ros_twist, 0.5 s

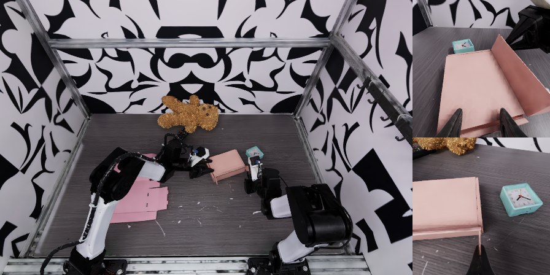R 349 -248 53, 82 23 -52, 27 -96 1, 0. L 389 -85 54, 12 -94 -31, -99 -12 -2, 45. Camera -120 -52 878, 63 -2 -78, -1 -100 1

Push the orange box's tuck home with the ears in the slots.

right_twist: {linear: {x: 0.001, y: 0.000, z: 0.000}, angular: {x: 0.00, y: 0.00, z: 0.00}}
right_gripper: {position: 0.028}
left_twist: {linear: {x: 0.000, y: 0.000, z: 0.000}, angular: {x: 0.00, y: 0.00, z: 0.00}}
left_gripper: {position: 0.045}
